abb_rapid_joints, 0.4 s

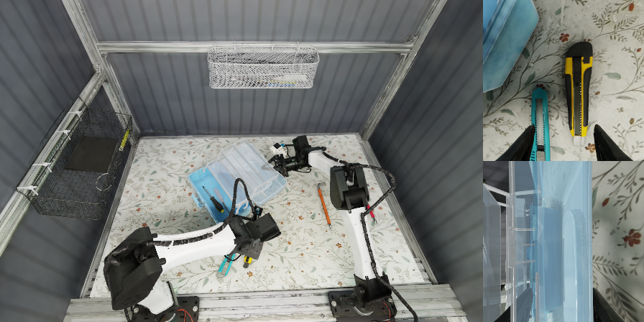R joints 10 150 118 -35 -71 15, 499 -49 50, -6 95 -30, 16 -29 -94, 53. L joints -63 88 57 -45 -15 -37, 178 51 75, 34 -8 -94, -41 -91 -7, 57. Camera -120 84 879, 63 -3 -77, -4 -100 1
T_ROB_R: MoveAbsJ [10.3,149.7,117.8,-35.4,-70.9,14.9], vmax, fine, tool0;
T_ROB_R: g_MoveTo 52.8;
T_ROB_L: MoveAbsJ [-63.4,88.1,57.0,-45.2,-15.5,-37.1], vmax, fine, tool0;
T_ROB_L: g_MoveTo 57.4;

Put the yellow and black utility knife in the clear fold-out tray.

T_ROB_R: MoveAbsJ [10.5,149.7,117.6,-35.3,-71.0,14.7], vmax, fine, tool0;
T_ROB_R: g_MoveTo 48.9;
T_ROB_L: MoveAbsJ [-63.9,91.6,52.0,-31.5,-15.9,-37.4], vmax, fine, tool0;
T_ROB_L: g_MoveTo 58.0;
